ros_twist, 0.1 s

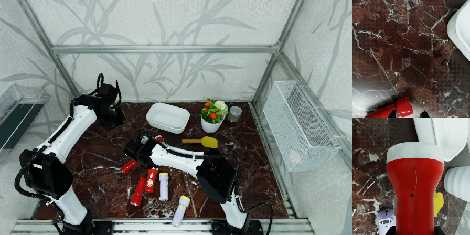R 309 -5 144, 68 -28 -68, 51 -49 71, 32. L 398 201 217, 37 -8 -92, 39 -89 23, 20. Camera -119 -62 880, 64 0 -77, 0 -100 -1

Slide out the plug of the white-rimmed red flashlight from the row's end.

right_twist: {linear: {x: -0.003, y: -0.005, z: 0.001}, angular: {x: -1.27, y: 0.55, z: 1.23}}
right_gripper: {position: 0.000}
left_twist: {linear: {x: 0.000, y: 0.000, z: 0.000}, angular: {x: 0.00, y: 0.00, z: 0.00}}
left_gripper: {position: 0.019}
